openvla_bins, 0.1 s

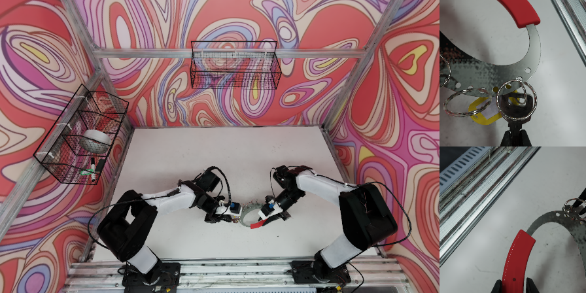R 165 285 783, -63 74 23, -56 -64 53, 18. L 35 288 819, 66 62 44, -28 73 -62, 8. Camera 880, 0 -63 -77

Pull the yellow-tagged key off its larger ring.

130 130 128 127 130 126 0 126 129 129 127 126 129 0
